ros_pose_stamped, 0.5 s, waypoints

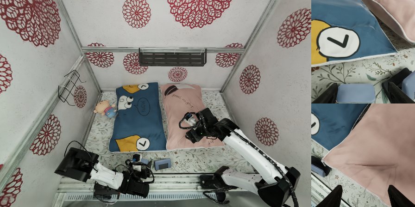R 221 -149 202, 35 29 -89, 64 -77 0, 71. L 110 126 45, 83 -38 -42, -30 -92 25, 78. Camera -127 64 892, 64 -1 -77, -1 -100 1
right_pose: {position: {x: 0.2213, y: -0.1488, z: 0.2020}, orientation: {x: -0.914, y: -0.332, z: -0.220, w: 0.081}}
right_gripper: {position: 0.0711}
left_pose: {position: {x: 0.1098, y: 0.1261, z: 0.0448}, orientation: {x: 0.839, y: -0.063, z: 0.506, w: 0.189}}
left_gripper: {position: 0.0776}

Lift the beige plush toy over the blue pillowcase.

right_pose: {position: {x: 0.2209, y: -0.1484, z: 0.2020}, orientation: {x: -0.914, y: -0.333, z: -0.217, w: 0.079}}
right_gripper: {position: 0.0716}
left_pose: {position: {x: 0.1456, y: 0.1603, z: 0.0858}, orientation: {x: 0.866, y: 0.009, z: 0.484, w: 0.125}}
left_gripper: {position: 0.0780}
